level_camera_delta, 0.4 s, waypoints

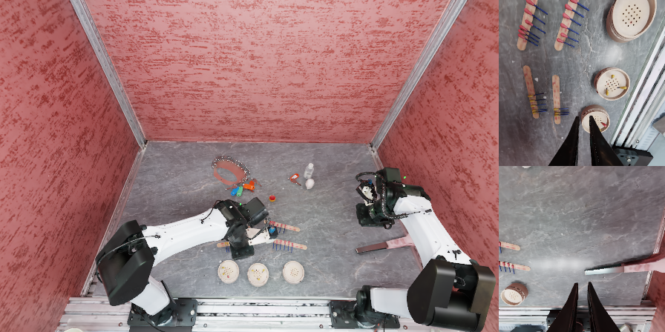R 394 746 377, 0 98 21, 100 0 -1, 13. L -3 787 291, 17 99 2, 22 -2 -97, 13. Camera 882, 1 77 63, 100 -1 0

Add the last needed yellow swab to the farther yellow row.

R500500500500500500501 L526485478506547480501
